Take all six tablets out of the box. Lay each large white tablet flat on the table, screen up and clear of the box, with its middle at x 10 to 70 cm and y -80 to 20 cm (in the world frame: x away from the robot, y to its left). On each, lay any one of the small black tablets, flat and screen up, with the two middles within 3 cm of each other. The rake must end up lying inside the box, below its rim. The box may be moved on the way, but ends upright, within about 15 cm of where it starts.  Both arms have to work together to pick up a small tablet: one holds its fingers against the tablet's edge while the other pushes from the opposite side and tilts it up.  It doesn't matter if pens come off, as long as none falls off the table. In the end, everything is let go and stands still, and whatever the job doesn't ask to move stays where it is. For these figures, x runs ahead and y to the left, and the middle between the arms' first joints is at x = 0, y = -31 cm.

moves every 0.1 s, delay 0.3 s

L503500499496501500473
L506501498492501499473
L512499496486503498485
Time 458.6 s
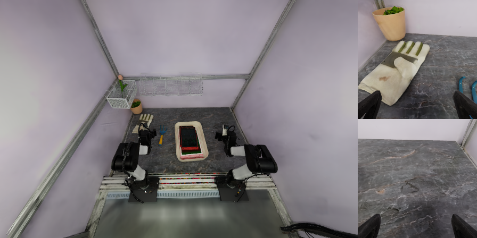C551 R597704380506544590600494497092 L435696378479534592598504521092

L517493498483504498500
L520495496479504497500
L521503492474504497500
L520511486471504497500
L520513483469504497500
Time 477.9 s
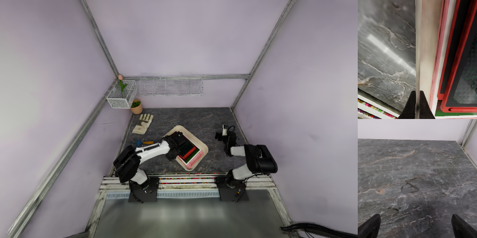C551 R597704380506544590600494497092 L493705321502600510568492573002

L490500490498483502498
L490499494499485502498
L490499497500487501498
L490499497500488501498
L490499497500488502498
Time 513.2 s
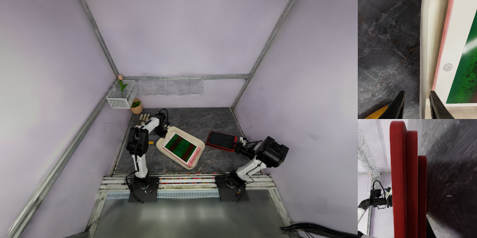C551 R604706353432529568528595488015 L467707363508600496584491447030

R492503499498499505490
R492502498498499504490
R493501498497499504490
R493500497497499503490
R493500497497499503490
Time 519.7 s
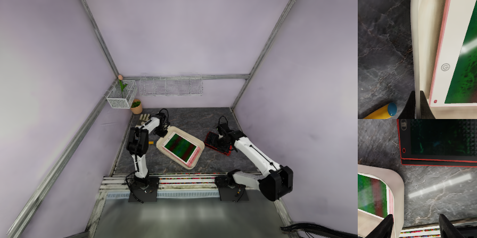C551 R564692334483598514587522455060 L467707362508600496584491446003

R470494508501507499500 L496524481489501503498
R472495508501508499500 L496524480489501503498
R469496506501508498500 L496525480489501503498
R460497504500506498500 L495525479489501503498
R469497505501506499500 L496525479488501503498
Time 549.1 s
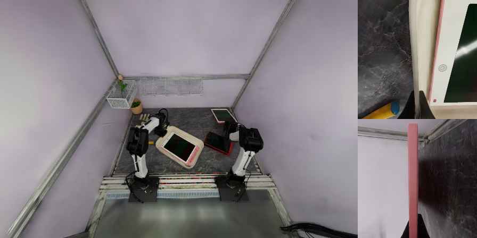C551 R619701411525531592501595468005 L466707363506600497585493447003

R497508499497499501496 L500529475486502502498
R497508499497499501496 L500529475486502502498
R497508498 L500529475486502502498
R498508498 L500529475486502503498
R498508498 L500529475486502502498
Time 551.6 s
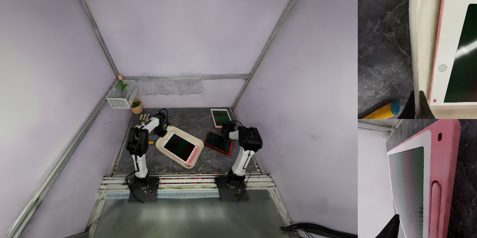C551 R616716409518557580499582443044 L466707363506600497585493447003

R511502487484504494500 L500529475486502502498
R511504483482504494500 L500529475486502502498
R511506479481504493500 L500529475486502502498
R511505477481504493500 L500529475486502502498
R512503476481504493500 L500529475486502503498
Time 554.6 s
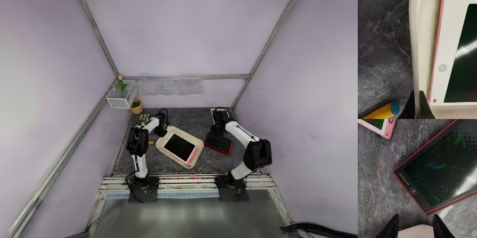C551 R573696362503598519546516413044 L466707363506600497585493447003

R467477496508491501500 L500529475486502502498
R466476498509491502500 L500529475486502502498
R464477499509492502500 L500529475486502503498
R463479499508492503500 L500529475486502502498
R462482499507492503500 L500529475486502502498
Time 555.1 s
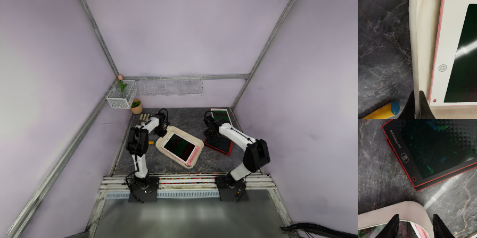C551 R559696350502599510562507422044 L466707363506600497585493447003

R462486499506492503500 L500529475486502502498
R460488498506491503500 L500529475486502502498
R460489498506491504500 L500529475486502502498
R459490498506491504500 L500529475486502502498
R458492498505491505500 L500529475486502502498
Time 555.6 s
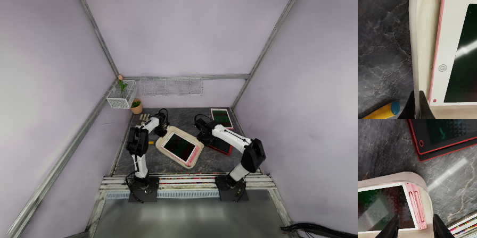C551 R543696339500600502576502435045 L466707363506600497585493447003

R457493498505491505500 L500529475486502502498
R465505500506493505500 L500529475486502502498
R472514503507495506500 L500529475486502503498
R479518507508497506500 L500529475486502502498
R485520512509499507500 L500529475486502502498
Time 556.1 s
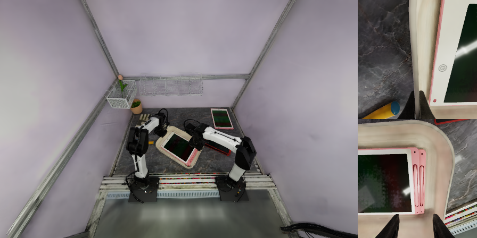C551 R530699329501600494585496448045 L466707363506600497585493447003

R487517517511501507500 L500529474486502503498
R489513520512501508500 L500529475486502502498
R488509522513501508500 L500529475486502502498
R488506522513501508500 L500529475486502502498
R488503523513501508500 L500529475486502502498
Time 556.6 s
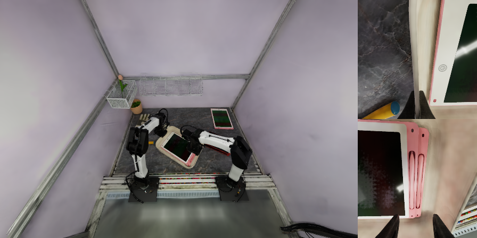C551 R530708325502600490586493450045 L466707363506600497585493447003

R488501523513501507500 L500529475486502502498
R488501522512501507500 L500529475486502503498
R489501522512501507500 L500529475486502502498
R490502521512501506500 L500529475487502502498
R490499522512501506500 L500529475486502502498
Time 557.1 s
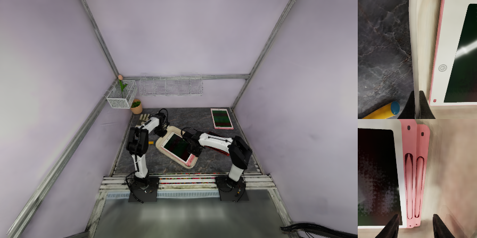C551 R530713325501600491586495450045 L466707363506600497585493447003

R489496523512502506500 L500529474486502503498
R489494523512502506500 L500529475486502503498
R489494522512501506500 L500529475486502502498
R490494522511501506500 L500529475486502502498
R490494522511501506500 L500529475486502502498
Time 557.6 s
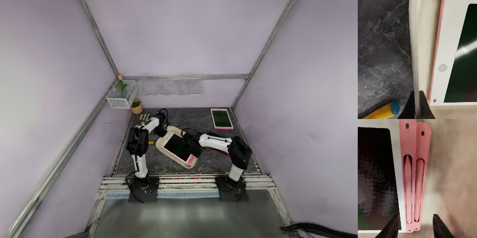C551 R530715325500600492586495450045 L466707363506600497585493447003

R491494521511501505500 L500529475486502502498
R492494517509501504500 L500529475486502502498
R494494512507501503500 L500529475486502502498
R496494508504501503500 L500529475486502502498
R498494504503501502500 L500529475486502502498
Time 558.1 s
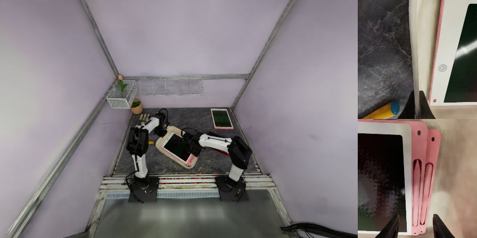C551 R528715329498600498586501450045 L466707363506600497585493447003

R499496501 L500529475486502502498
L500529475486502503498
L500529475486502502498
R501501498 L500529475486502502498
R501501498 L500529475486502502498
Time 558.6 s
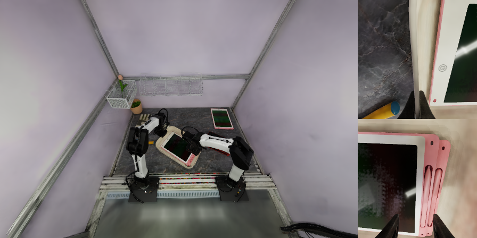C551 R527713331495600502586505449045 L466707363506600497585493447003

R501501499 L500529475486502503498
L500529475486502502498
L500529475487502502498
R501501499 L500529475486502502498
L500529475486502503498
L500529475486502502498
L500529475486502502498
L500529475486502502498
L500529475486502502498
R500509498 L500529475486502502498
R500517498500500501500 L500529475486502502498
R500520498 L500529475486502502498
R497519501 L500529475486502502498
R495515502501500502500 L500529475486502502498
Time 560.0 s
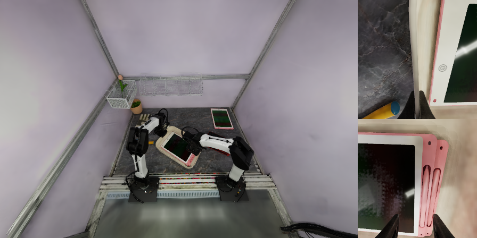C551 R529716329497600501586503449045 L466707363506600497585493447003

R497515501499500501500 L500529475486502503498
R486510508501500504500 L500529475486502503498
R473504517504499507500 L500529475486502502498
R471501517504494507500 L500529475486502502498
R473499515504490506500 L500529475486502502498
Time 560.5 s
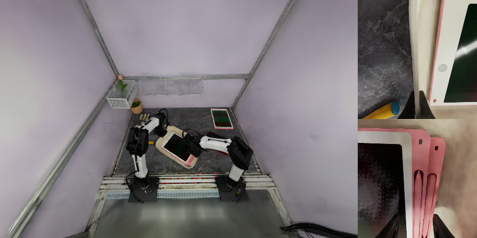C551 R529720329496600501586504449045 L466707363506600497585493447003

R479499510503486505500 L500529475486502502498
R481499508503483504500 L500529475486502502498
R491504501502484506500 L500529475486502502498
R501508495502487509500 L500529475486502502498
R505511492500491507500 L500529475486502503498
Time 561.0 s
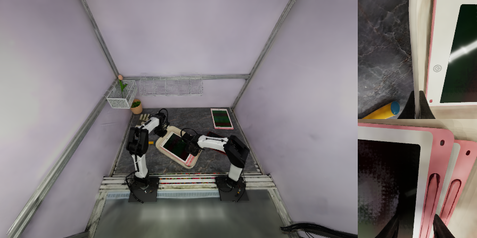C551 R525721332494600503590507457045 L466707363506600497585493447003

R505513491498494503500 L500529475486502502498
R492507500500495504500 L500529475486502502498
R481501509503496507500 L500529475486502502498
R481501509503497507500 L500529475486502502498
R473495516506497510500 L500529475486502502498
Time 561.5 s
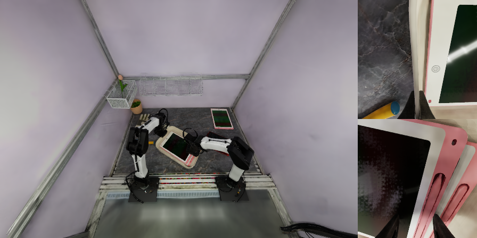C551 R525720331486599505593515466045 L466707363506600497585493447003

R465490521508497513500 L500529475486502502498
R462488524509497514500 L500529475486502502498
R462483525510498515500 L500529475486502502498
R459478529512498517500 L500529475486502503498
R458476529512498517500 L500529475486502502498
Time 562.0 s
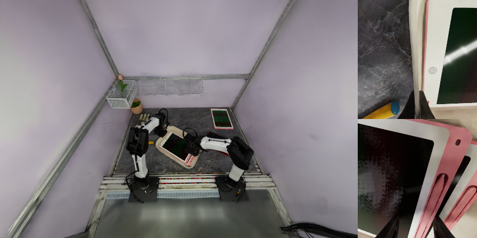C551 R523720332484599505593517467045 L466707363506600497585493447003

R458473530513498518500 L500529475486502502498
R458471530513498517500 L500529475486502502498
R458468530513498517500 L500529475486502502498
R460467529512498517500 L500529475486502502498
R462468528512498516500 L500529475486502503498
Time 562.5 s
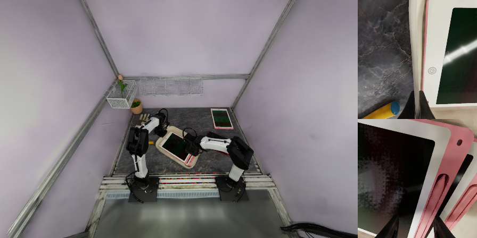C551 R522720331483598505593517467045 L466707363506600497585493447003

R462467527512498516500 L500529475486502502498
R463464527512498516500 L500529475486502502498
R462466527512498517500 L500529475486502502498
R462468527513498517500 L500529474486502502498
R462469527513498517500 L500529475486502503498
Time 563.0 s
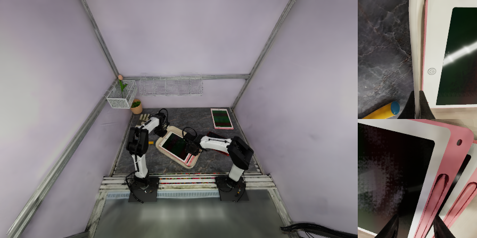C551 R522718332484599504593516467045 L466707363506600497585493447003

R463469527513498517500 L500529475486502502498
R462469527513498517500 L500529475486502502498
R462469527513498517500 L500529475486502502498
R463470527513498517500 L500529475486502503498
R465474525512498516500 L501529475486502502498
R466477525512498516500 L501529475486502502498
